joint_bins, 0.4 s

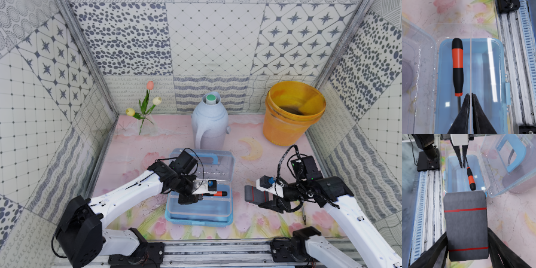R joints 12 48 45 -63 -39 -58, 146 -159 179, 14 70 -70, 98 -17 2, 54. L joints -43 74 52 -45 21 48, 170 68 126, -1 -51 -86, -100 7 -3, 2. Camera -133 69 885, 63 -1 -77, -1 -100 0

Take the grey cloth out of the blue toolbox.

128 128 128 128 128 128 121 128 129 120 136 128 128 0
